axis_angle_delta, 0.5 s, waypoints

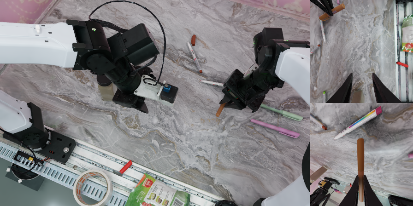R 275 -142 71, -8 35 -93, -28 -91 -31, 10. L 176 46 111, 7 -42 -90, -100 2 -8, 41. Camera -84 -78 703, 40 16 -90, 38 -93 0

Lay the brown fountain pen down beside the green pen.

right position: 7.3 -9.3 -1.1; rotation: -0.44 0.06 -0.90 49.8; gripper: 0.0
left position: -9.8 1.1 -1.7; rotation: 0.27 0.38 0.88 49.2; gripper: 4.1
